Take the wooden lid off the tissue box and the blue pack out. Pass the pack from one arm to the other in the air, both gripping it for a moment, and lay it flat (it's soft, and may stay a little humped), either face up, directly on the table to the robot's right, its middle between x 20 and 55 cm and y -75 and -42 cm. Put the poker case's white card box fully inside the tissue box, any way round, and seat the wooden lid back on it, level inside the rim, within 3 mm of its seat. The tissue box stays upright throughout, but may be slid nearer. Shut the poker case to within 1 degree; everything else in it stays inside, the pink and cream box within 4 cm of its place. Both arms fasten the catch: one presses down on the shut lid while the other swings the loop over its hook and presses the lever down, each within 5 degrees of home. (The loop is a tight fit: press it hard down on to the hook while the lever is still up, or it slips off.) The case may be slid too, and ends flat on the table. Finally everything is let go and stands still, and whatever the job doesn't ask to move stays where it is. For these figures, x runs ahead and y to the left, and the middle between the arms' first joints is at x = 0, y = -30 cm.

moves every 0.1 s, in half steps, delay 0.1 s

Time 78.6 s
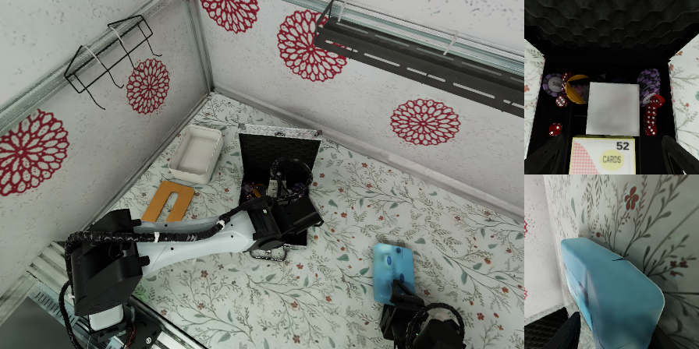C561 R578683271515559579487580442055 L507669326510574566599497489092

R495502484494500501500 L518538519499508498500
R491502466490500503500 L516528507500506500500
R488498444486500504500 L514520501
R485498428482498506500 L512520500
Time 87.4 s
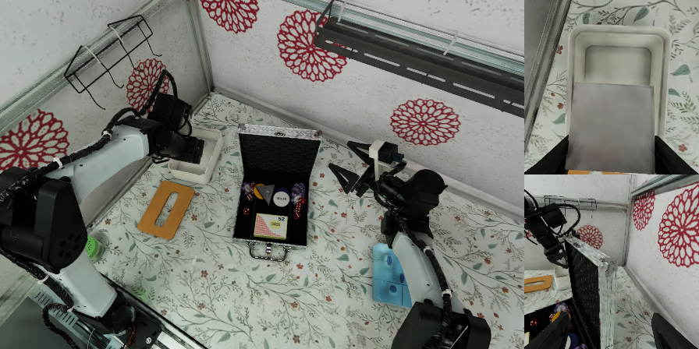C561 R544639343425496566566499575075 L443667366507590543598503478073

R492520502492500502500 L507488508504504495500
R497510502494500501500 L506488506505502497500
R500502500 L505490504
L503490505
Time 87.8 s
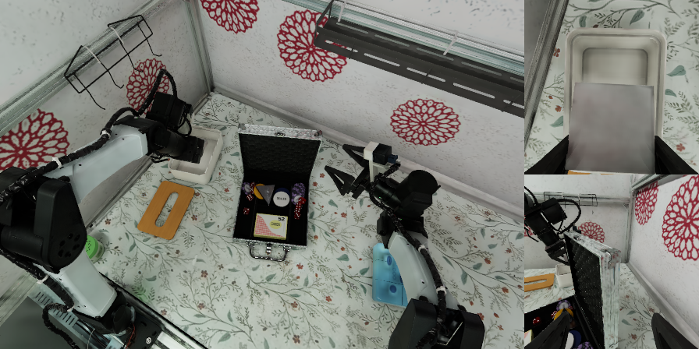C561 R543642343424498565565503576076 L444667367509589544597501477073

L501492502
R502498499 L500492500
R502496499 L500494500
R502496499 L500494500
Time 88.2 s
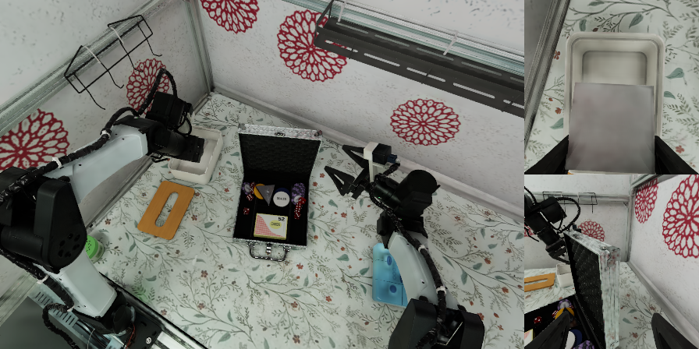C561 R543642343424498565565503576076 L444666367510589544597501477073

R502496499 L500494500
R502496499 L500494500
R502496499 L502494499
R502496499 L502494499
R502496499
R502494499
R503494501
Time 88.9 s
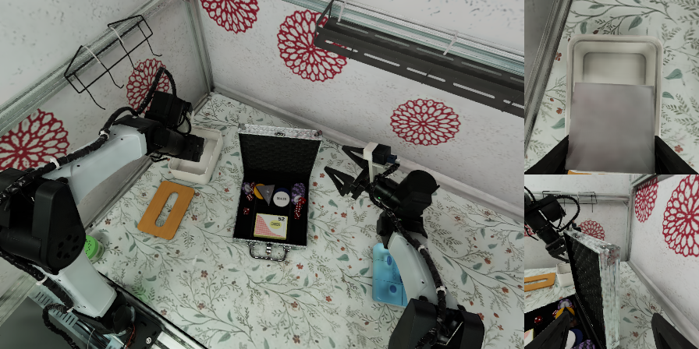C561 R543643343424499565565504576076 L444665367510589545597501477073

R503492501
R500492500
R486494511498498501500 L502514508502502499500
R472494519496498500500 L506526518505502497500
R449488532497494502500 L507550519505504497500
R428490543497492502500 L505578516
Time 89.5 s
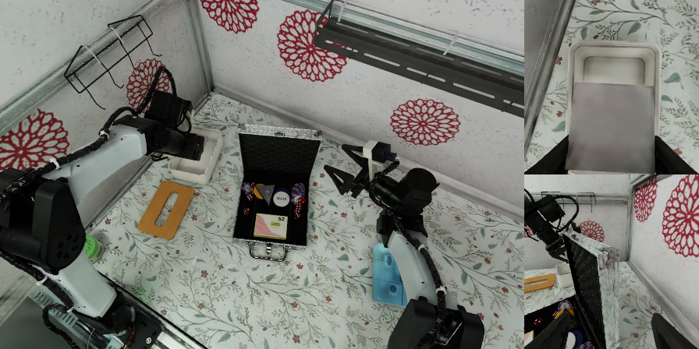C561 R541640345424498565565504576076 L445664369511586549597501477073

R426504544498492501491 L500600504495504503500
R434524542494494501491 L498608501490502503500
R461536516495498496482 L495598496490502503500
R481534495501502490487 L495584491490502503500
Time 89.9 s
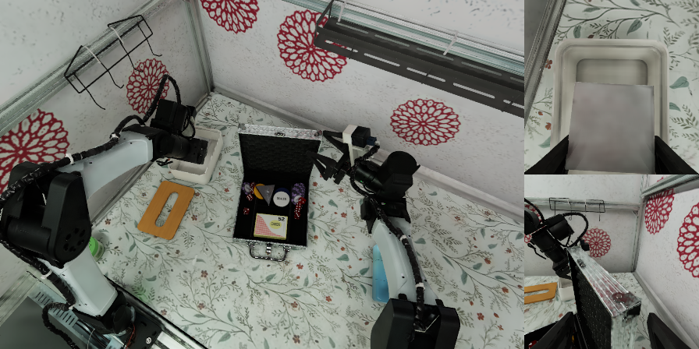C561 R528636350421497561561501579061 L446674370512587548597501475073

R491532477506502483490 L494564490490502503514
R493512465514502477500 L493554488490502503509
R493476453527500467500 L491552485489500504505
R490458443539498460500 L489554478487500505500
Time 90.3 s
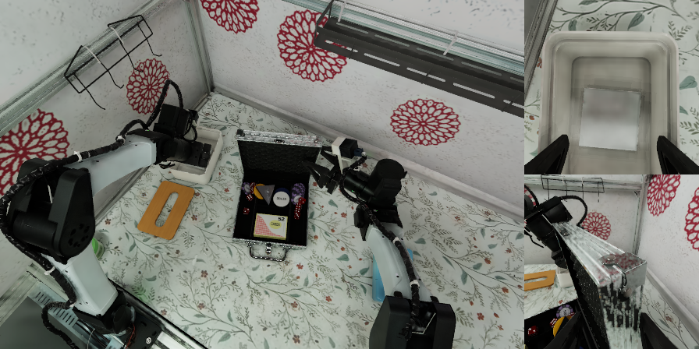C561 R528645345423506563563495577052 L446676371512586549597501475082

R490460441544498453500 L487542470482500506500
R492472440546500452500 L486528464479500508500
R493490441543500451500 L487498466481500507500
R492502444541500452500 L488464472484500505500
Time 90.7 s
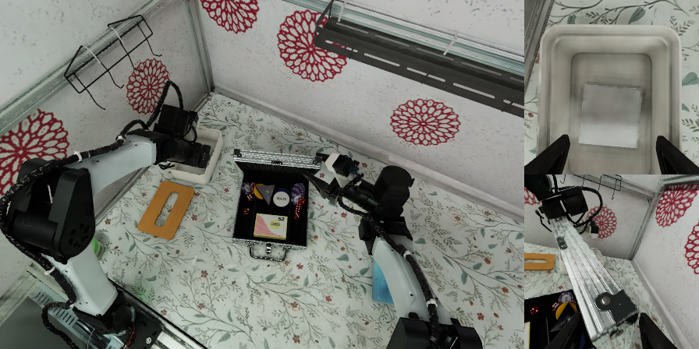C561 R527642336424510564559471575052 L445677368511589545597501475082

R493500460533498462500 L492456484490500503500
R492498463535500461500 L485456471494502501486
R492498458537500457500 L480470454494504501486
R488502453537500457500 L467494424488504503467
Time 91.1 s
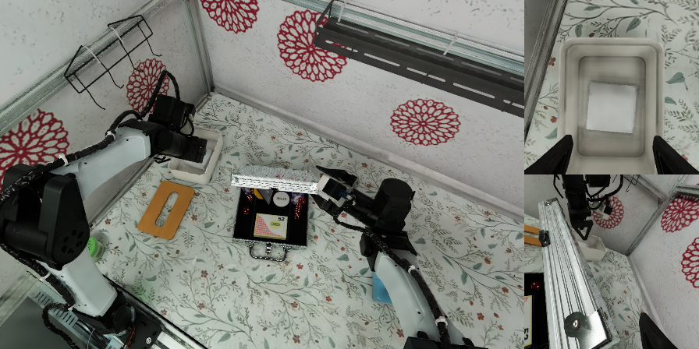C561 R527646329427517567552451569052 L445666368512587547597501475069

R487498459538498459500 L455514406484506505474
R487492466536498462500 L454530399480506505486
R486490469537496464500 L454534399480506505472
R486490469537496464500 L457532400481508504472
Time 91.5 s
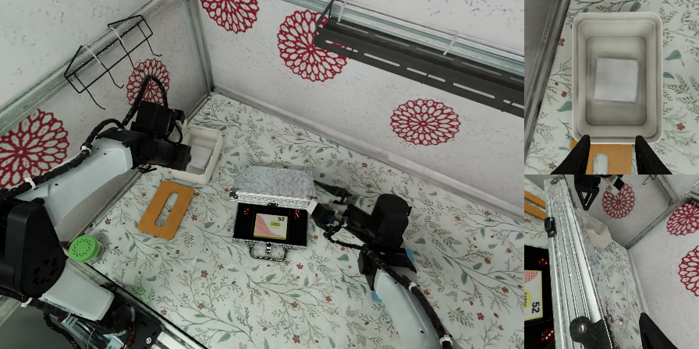C561 R526651322431523569541435563052 L439664356512589545596501473031

R487488470538496466500 L455530397484508505484
R486492469540496462500 L455538401487508505484
R486494469544496460500 L455550406490506503485
R488488477541496466500 L466552427490506503500
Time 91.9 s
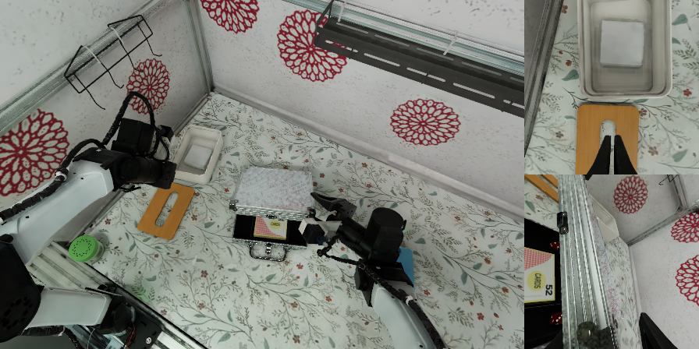C561 R525656316435528571528422556052 L432665342512590543596501471000

R491486482542496465500 L472566438492504502500
R494484485546498463500 L475574447494504501500
R496480489542498468500 L479572452494504501500
R496486486544498464500 L480568451492502502500
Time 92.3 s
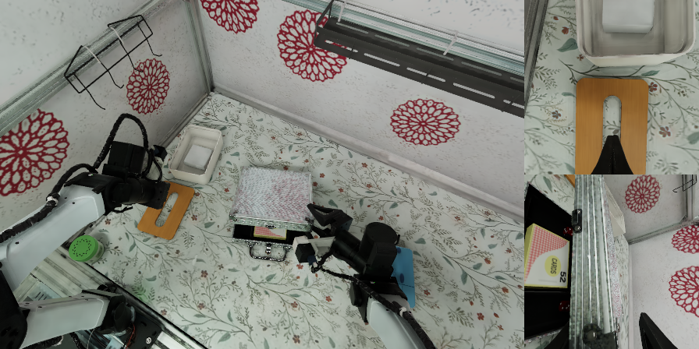C561 R525661311439529574514413547052 L427674332511591540595501470000

R496490486547498462500 L484560454490502503500
R496500481550498459500 L487548463491502501500
R495504484550496459500 L488536472491502501500
R497504490542494468500 L492524484493502500500
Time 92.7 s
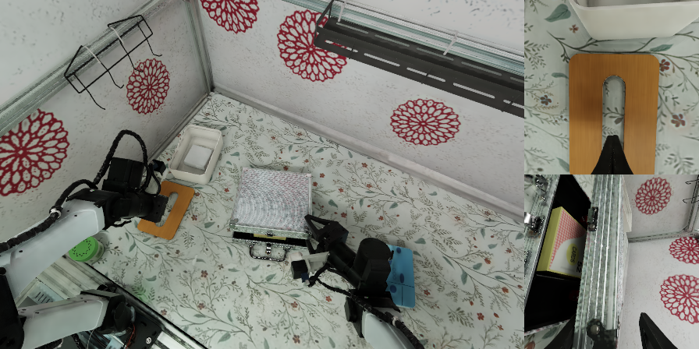C561 R525667306444529578495405532052 L426678329511591540595502470000

R497508495533494478500 L498522485494502501500
R501520495521492488500 L499524482491502501500
R509536492510492494500 L498524480491502501500
R523530491505494497500 L498522480491502501500
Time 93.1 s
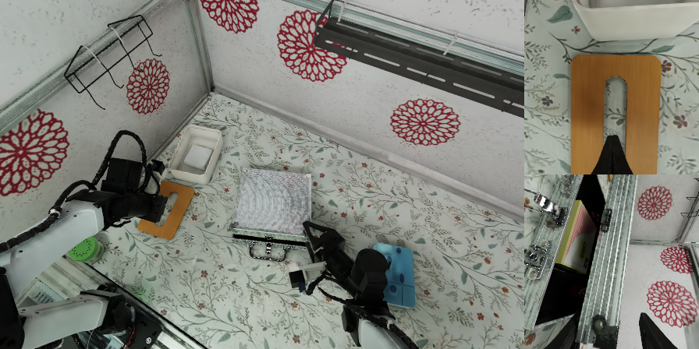C561 R525670305445527579488404525052 L426679328511591540595501469000

R530516492504494500500 L498518485494500501500
R535502493505494501500 L498512492
R525498495505494501500 L498508497
R516500495505494501500 L499504498
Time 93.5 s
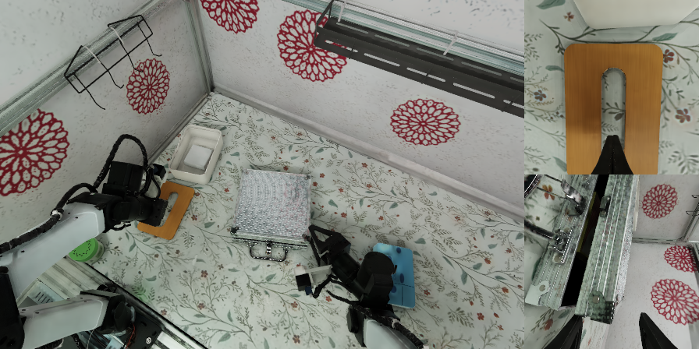C561 R530671304445527579488404525052 L426681327511592537595501469000

R510500497504494500500
R512500497504494500500
R517502497
R518502499
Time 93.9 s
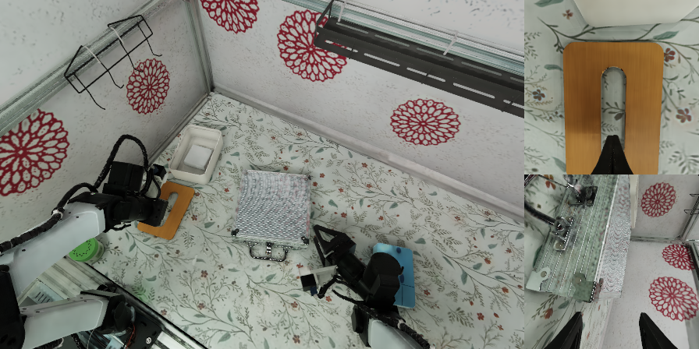C561 R533671304445526580487404523052 L426681327511592537595501469000

R515500498503496501500
R509502499
hold
hold
